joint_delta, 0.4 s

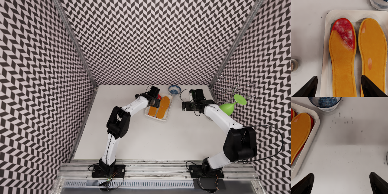R joints 10 89 68 -35 4 6, 398 -248 138, 54 1 -84, 3 -100 1, 90. L joints -35 124 102 -35 -10 -13, 469 15 92, 53 -18 -83, -32 -95 0, 74. Camera -116 69 889, 63 1 -78, 0 -100 -1

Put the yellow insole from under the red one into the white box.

R500500500500500500501 L608228217518558583515
